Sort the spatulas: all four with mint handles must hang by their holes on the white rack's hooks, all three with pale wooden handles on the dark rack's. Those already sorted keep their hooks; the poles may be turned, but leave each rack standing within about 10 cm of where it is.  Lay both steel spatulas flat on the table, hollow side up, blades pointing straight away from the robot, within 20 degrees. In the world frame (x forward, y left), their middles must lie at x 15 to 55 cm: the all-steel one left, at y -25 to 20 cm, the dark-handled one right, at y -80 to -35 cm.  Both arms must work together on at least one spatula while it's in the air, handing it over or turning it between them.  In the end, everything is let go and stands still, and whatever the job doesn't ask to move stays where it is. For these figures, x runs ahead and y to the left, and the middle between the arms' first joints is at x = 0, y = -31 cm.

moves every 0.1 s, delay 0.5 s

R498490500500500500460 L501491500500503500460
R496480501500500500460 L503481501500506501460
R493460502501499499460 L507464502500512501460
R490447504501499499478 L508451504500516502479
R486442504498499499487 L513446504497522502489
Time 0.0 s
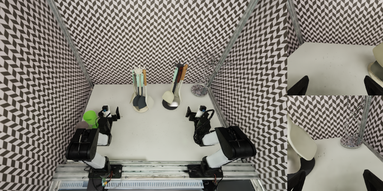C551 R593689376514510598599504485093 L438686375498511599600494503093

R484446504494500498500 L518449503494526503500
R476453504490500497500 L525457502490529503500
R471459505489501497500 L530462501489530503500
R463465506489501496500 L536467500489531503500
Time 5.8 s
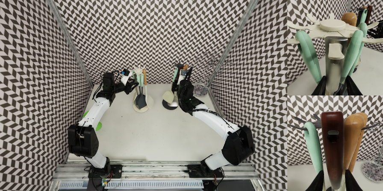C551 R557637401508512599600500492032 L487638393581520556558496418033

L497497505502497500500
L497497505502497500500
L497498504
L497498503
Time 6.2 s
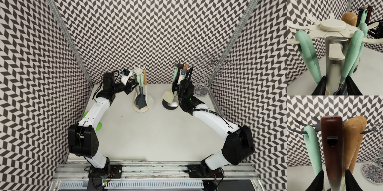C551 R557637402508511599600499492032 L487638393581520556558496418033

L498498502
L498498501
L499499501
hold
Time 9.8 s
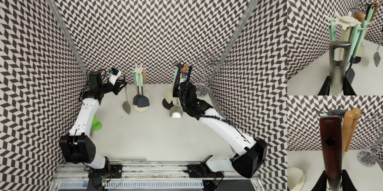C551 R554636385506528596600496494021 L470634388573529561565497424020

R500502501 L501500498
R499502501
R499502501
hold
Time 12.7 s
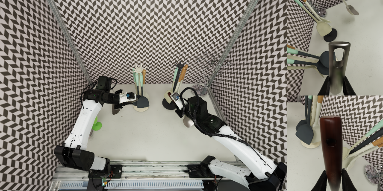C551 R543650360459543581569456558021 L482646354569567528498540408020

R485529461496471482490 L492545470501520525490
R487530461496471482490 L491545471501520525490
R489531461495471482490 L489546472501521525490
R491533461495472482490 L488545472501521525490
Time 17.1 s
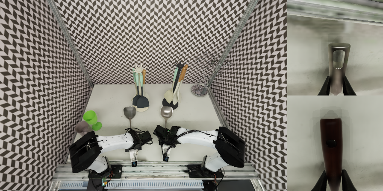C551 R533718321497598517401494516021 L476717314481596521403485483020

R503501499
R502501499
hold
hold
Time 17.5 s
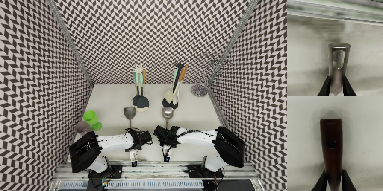C551 R536718320501599516401499516021 L476717314481596521403485483020

hold
R501500499499500500514 L500499500500500500515
R501498499499500500511 L500498500500500500515
R501486500500500501510 L499485500500500499513
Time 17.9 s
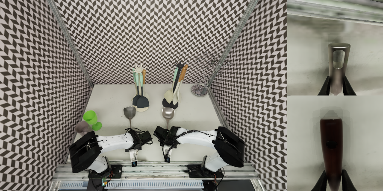C551 R536718320502599516401500516021 L476717314481596521403485483020

R500474499499501503500 L500473499499499498500
R497461503500505508500 L503461499498496493500
R492452507501508514500 L506454500498493490500
R489458511503512520500 L509462498496488486500
R490468512502516523500 L510471497494485483500
R488476513502517524500 L513478496493483480500
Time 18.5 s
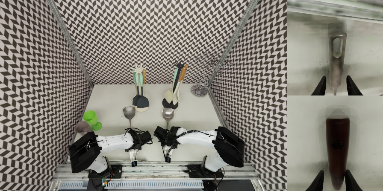C551 R539718320506598516401504516032 L475715314481596523403485483034

R485480513502518526500 L518478497494483478500
R482481515503518528500 L522476500495483475500
R480478517504518530500 L525474502496482474500
R478476520505518531500 L526473505496482473500
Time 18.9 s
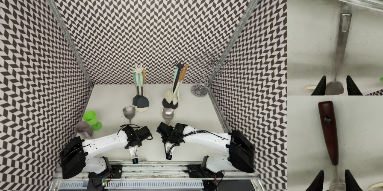C551 R539705324495597523404489527032 L479702317493597524404500472034

R477474522506518531500 L529471506497482472500
R477473524506518531500 L530469508497482471500
R477471525506518532500 L530468509498482470500
R478469526507517532500 L530466511498482470500
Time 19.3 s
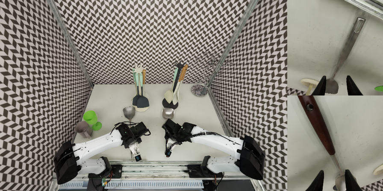C551 R539702328483594529415471543032 L482696317507597523412517456034

R478467527508517533500 L530464512499482470500
R479465528508517533500 L530462514499482469500
R480463529508517534500 L530460515499482469500
R481460530509517534500 L529459516499483468500
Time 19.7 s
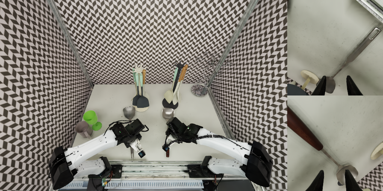C551 R538699333472588538430455555032 L486691318521595524425532442034

R482459530509516534500 L529458517499483468500
R483457530510516534500 L528456518499483468500
R486455531511516534500 L527455518499484468500
R488453531511516534500 L526454518499484468500
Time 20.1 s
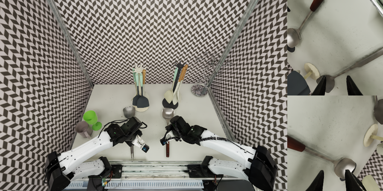C551 R537695339463579549452439563032 L491684321537588530446546430034

R490451532512517535500 L525453519500484467500
R491449532512517535500 L524451519500484467500
R493448532513517535500 L523451520500484467500
R495447532513517535500 L521452520500485467500
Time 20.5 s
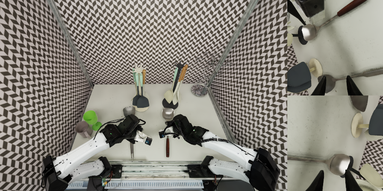C551 R536691345457568560479428566032 L496677325549579537472555421034

R497447532513517535500 L519452521500485467500
R499449531513516534500 L517451522501484467500
R500449530513516534500 L516452522501484468500
R502448529513516535500 L514452523501484468500
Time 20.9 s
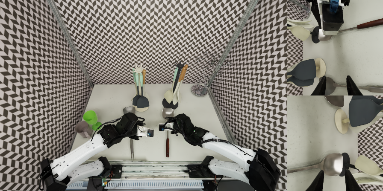C551 R536684353455552572511423563032 L501667330561564547503556418034

R503447529514515535500 L513451523501484468500
R506447528514515535500 L513452522501485468500
R507447527514515535500 L513454521501485468500
R508447526515515535500 L512454521502485468500
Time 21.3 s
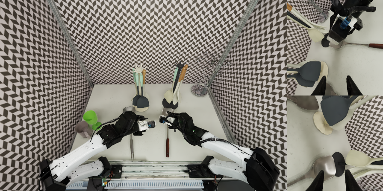C551 R537678361459538583539426554032 L505657335566550556531550419034

R509446526516515535500 L511453521502485467500
R510444526517515535500 L509454521502485467500
R511441526518515536500 L508454521502485467500
R511438526519516536500 L506455519503486469500
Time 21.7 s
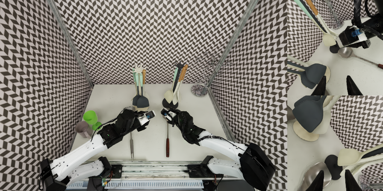C551 R539672368467525591564435541032 L507648341566535566555538426034

R511437525520516536500 L505456517503486470500
R512440523519515535500 L503458514504489474500
R512445520519513533500 L502459511505491477500
R510450516518511529500 L501461508505494481500
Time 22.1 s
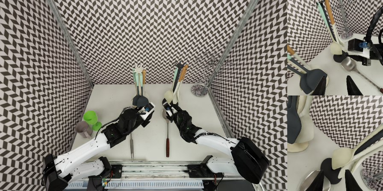C551 R542670373477517596580447528032 L510642346562522575571523434034

R509454514517509526500 L502464505506496485500
R508457512516508523500 L502467503506498488500
R507458511516507522500 L503471502506500490500
R507459510515505520500 L503473502505500491500
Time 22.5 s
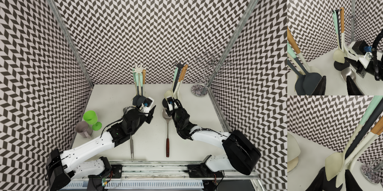C551 R545664380492505600593466509032 L511638350555513583582508444034

R506461510514505519500 L503474501505501492500
R506462510514505519500 L504474501505501492500
R504464508513503516500 L503477500505501493500
R503468505512501513500 L502485500504501495500
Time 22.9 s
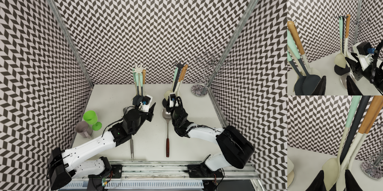C551 R547661383502499600598479497032 L510636351552509585585503448034

R503469503512500510500 L502493499502501498500
R502469503511499509500 L502499499
R501470503511499509500 L502501499
R500471503510498508500 L501502500
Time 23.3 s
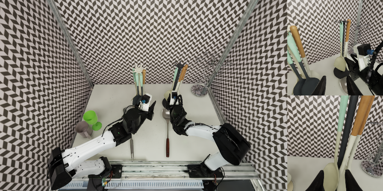C551 R548659386509496599599489490032 L511630352552504585585500448034

R500473503510498507500
R499480501507498505500
R498487500505498503500
R497494500502498502500
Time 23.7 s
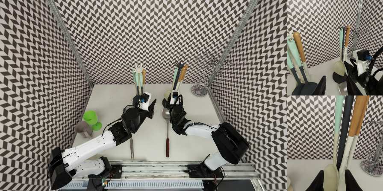C551 R549657386511493599599492488032 L511629352552501585585499448034

R498497500
hold
hold
hold
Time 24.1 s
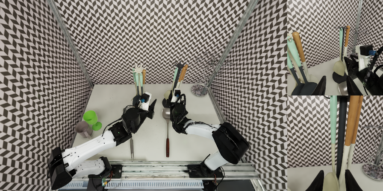C551 R550652387512488599599498488032 L511629352552501585585499448034

hold
R501509509498501499487
R501517517497501499487
R501525527495500499493
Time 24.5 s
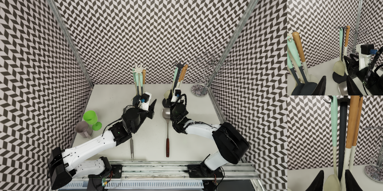C551 R549651387510487599599500489032 L511629352552501585585499448034

R500529528495500499500
R499522521496499500500
R498515517497499500500
R499510516
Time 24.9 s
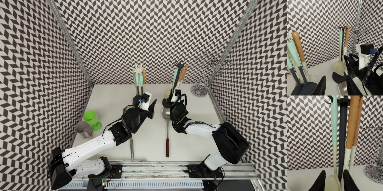C551 R549651388511487598599500489020 L511629352553501585585499448034

R499509513
R500511513497499499500
R499512512497499498500
R500511513497500498500
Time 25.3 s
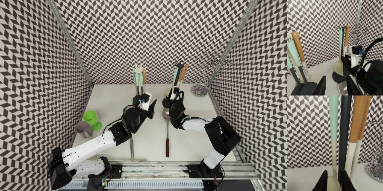C551 R550658396511490599599499488019 L511629352553501585585499447034

R500511510497500498500
R499511509497500498500
R500511509497500498500
R500511511497500499500
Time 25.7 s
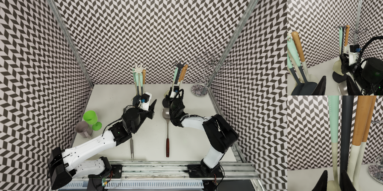C551 R550657400511490599599500489019 L511629352553502585585499447034

R500512511497500498500
R500512508497500498500
R499512505496500498500
R499511502496500498500
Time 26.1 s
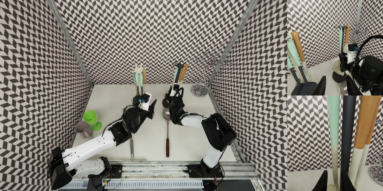C551 R550657402511489599599500489019 L511629352553502585585499447034

R499510502497500498500
R499509502497500499500
R500509502
R500508502
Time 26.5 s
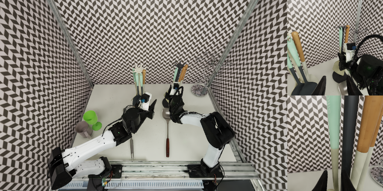C551 R550658405511490599599500489019 L511629352553502585585499447034

R500507501
R500505501
R500502500
hold
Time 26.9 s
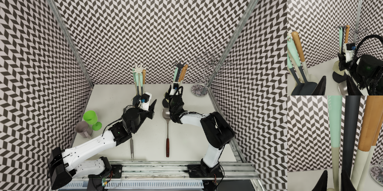C551 R550659405511491599599500489019 L511629352553502585585499447034

hold
hold
R501499500501500500480
R500499500501500500480
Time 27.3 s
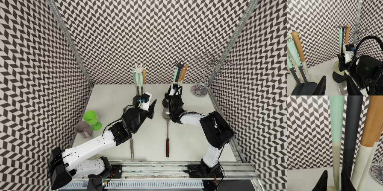C551 R550660405511493599599499489019 L511629352553502585585499447034

R500499500501500500491
R500499500501500500491
R500499500501500500491
hold
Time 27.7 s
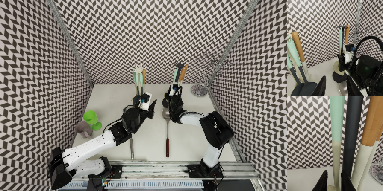C551 R550660405511493599599499489009 L511629352553502585585499447034

hold
R498499498499500501491
R496498497498500502491
R494497495497501503491
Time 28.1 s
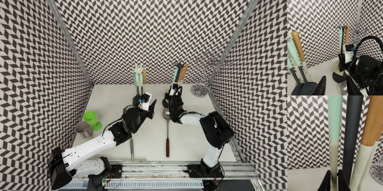C551 R550660405511493599599499489009 L511629352553502585585499447034

R493497494497501505491
R489496492496500506491
R488495490495500506491
R484493486493500507491
R481492484492500508491
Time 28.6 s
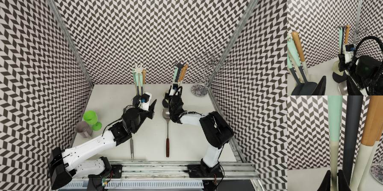C551 R550660405511493599599500489009 L511629352553502585585499447034

R475489480492500510491
R472486478492500511491
R469485475496500505491
R468486473499501499491
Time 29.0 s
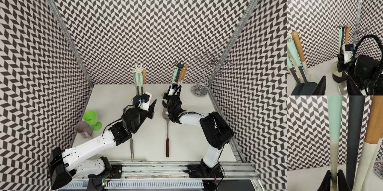C551 R547660404512497599599506488009 L511629352553502585585499447034

R471493470502495495491
R479493470505491494491
R487495471507485495491
R489492470507480496491
